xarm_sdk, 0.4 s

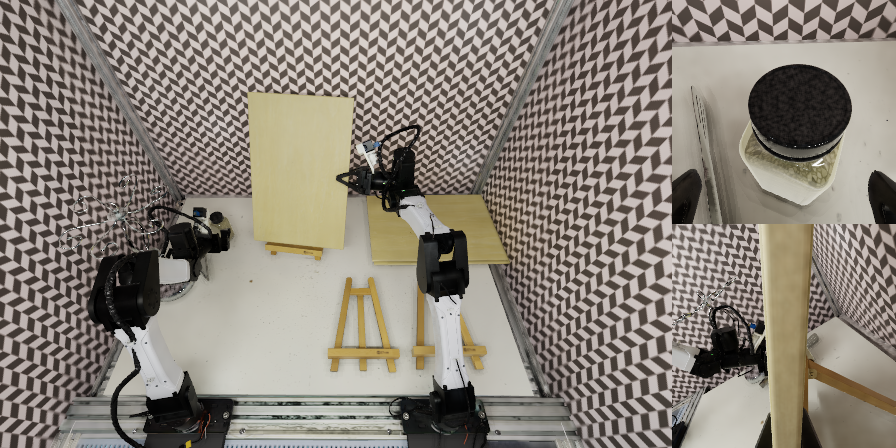R 560 -64 270, 14 99 -1, 86 -13 -50, 9. L 516 357 80, 90 -4 -43, -5 -100 0, 90. Camera -110 -59 881, 63 1 -78, 0 -100 -1
right.set_servo_cartesian([560.2, -63.9, 270.1, -91.4, -59.9, -6.9])
right.set_gripper_position(78)
left.set_servo_cartesian([515.7, 356.6, 80.0, -179.7, -64.5, -3.0])
left.set_gripper_position(820)

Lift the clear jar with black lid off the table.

right.set_servo_cartesian([559.9, -51.8, 260.7, -90.3, -62.1, -7.1])
right.set_gripper_position(0)
left.set_servo_cartesian([545.1, 352.6, 73.3, -179.8, -64.4, -3.1])
left.set_gripper_position(822)
